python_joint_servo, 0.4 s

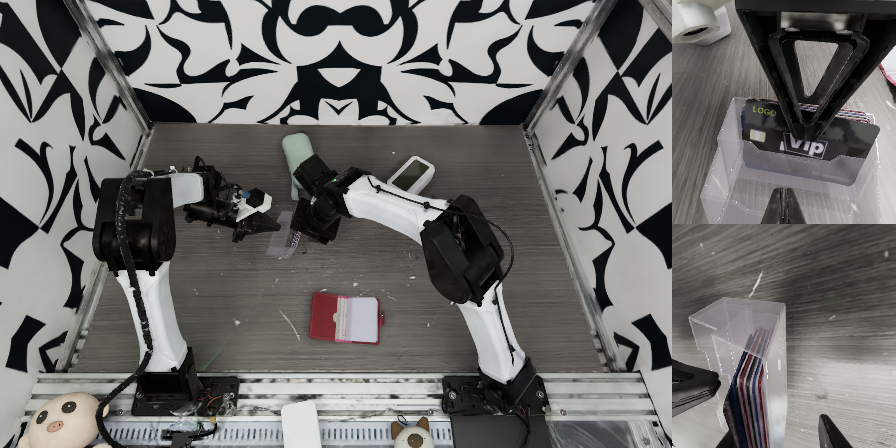R joints 44 128 102 -42 -14 60, 346 87 60, 9 43 -90, -21 -88 -44, 41. L joints 3 125 77 -46 64 97, 367 156 52, -4 -90 -43, -100 4 0, 0. Camera -93 18 839, 51 -1 -86, 0 -100 1
right.servo_j([0.770, 2.240, 1.788, -0.736, -0.240, 1.042])
right.gripper.move(0.041)
left.servo_j([0.046, 2.180, 1.342, -0.807, 1.118, 1.694])
left.gripper.move(0.000)

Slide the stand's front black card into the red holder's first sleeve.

right.servo_j([0.770, 2.238, 1.792, -0.747, -0.241, 1.040])
right.gripper.move(0.040)
left.servo_j([0.053, 2.209, 1.315, -0.758, 1.042, 1.689])
